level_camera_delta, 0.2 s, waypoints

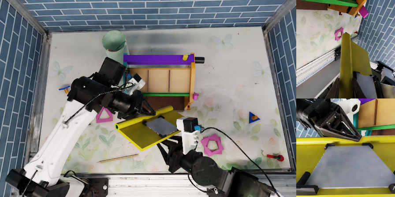R 30 579 25, -70 47 54, 69 63 35, 25. L -7 602 110, 78 58 -23, 62 -77 15, 20. Camera 868, -2 97 26, 100 2 0

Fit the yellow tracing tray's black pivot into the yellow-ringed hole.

R499506502500500498501 L500501500500501499481
